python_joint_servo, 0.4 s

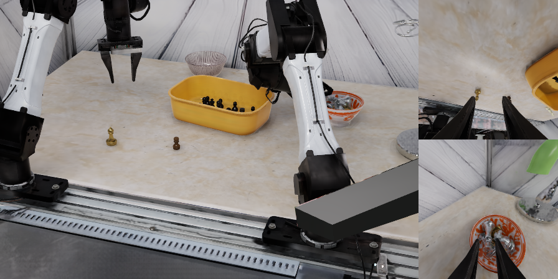R joints 27 139 102 -33 68 68, 517 -221 85, 54 -78 -33, -82 -57 0, 29. L joints -7 124 110 -84 7 -36, 382 240 110, -16 -9 -98, 50 -87 0, 43. Camera -965 -406 731, 84 27 -47, 30 -95 0
right.servo_j([0.474, 2.420, 1.778, -0.582, 1.189, 1.192])
right.gripper.move(0.029)
left.servo_j([-0.126, 2.169, 1.913, -1.459, 0.116, -0.629])
left.gripper.move(0.043)

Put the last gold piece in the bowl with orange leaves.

right.servo_j([0.564, 2.262, 1.676, -0.557, 1.075, 1.109])
right.gripper.move(0.040)
left.gripper.move(0.044)
